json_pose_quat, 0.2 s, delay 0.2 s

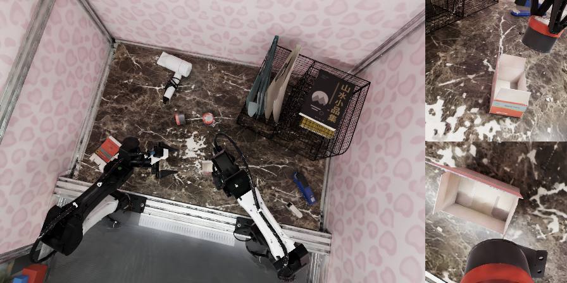R 194 -104 145, 8 18 -98, 53 -84 -11, 49. L 212 97 130, 19 -93 -32, -95 -26 19, 86. Camera 159 -73 1068, 17 4 -98, 20 -98 0
{"right": {"position": [0.194, -0.104, 0.145], "rotation": [0.077, -0.957, -0.272, -0.062], "gripper": 0.049}, "left": {"position": [0.212, 0.097, 0.130], "rotation": [0.414, 0.677, -0.448, 0.413], "gripper": 0.086}}

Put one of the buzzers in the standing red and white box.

{"right": {"position": [0.206, -0.063, 0.150], "rotation": [0.080, -0.990, -0.115, -0.032], "gripper": 0.006}, "left": {"gripper": 0.085}}
